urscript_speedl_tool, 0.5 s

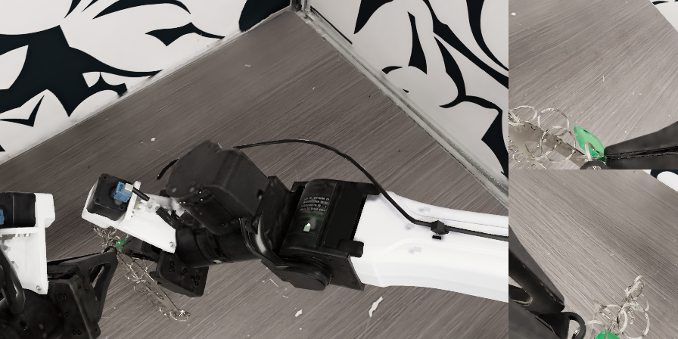R -135 537 214, -81 58 12, 15 1 99, 2. L -167 525 190, 37 56 74, 90 -42 -13, 17. Camera 753, 0 86 50, 100 0 0

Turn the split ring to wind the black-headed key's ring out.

speedl(in_tool([0.002, -0.001, -0.001, 0.02, 0.01, -0.01]), a=5) # right
rq_move(255) # right
speedl(in_tool([0.011, -0.005, 0.008, 0.00, 0.00, 0.00]), a=5) # left
rq_move(253) # left
